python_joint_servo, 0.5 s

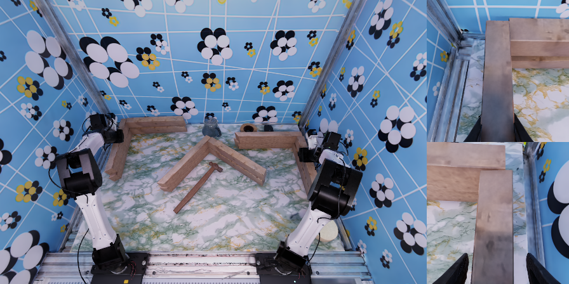R joints -29 112 77 -18 -18 -25, 457 -500 90, 64 -1 -77, 3 -100 4, 62. L joints 18 128 101 -21 9 9, 569 456 99, 67 5 -74, 8 -100 1, 29. Camera -118 -59 882, 64 1 -77, 1 -100 -1
right.servo_j([-0.503, 1.957, 1.344, -0.319, -0.315, -0.445])
right.gripper.move(0.062)
left.servo_j([0.308, 2.231, 1.768, -0.370, 0.166, 0.155])
left.gripper.move(0.029)

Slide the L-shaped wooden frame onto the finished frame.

right.servo_j([-0.490, 1.959, 1.342, -0.297, -0.296, -0.427])
left.servo_j([0.306, 2.236, 1.764, -0.385, 0.153, 0.164])
left.gripper.move(0.000)
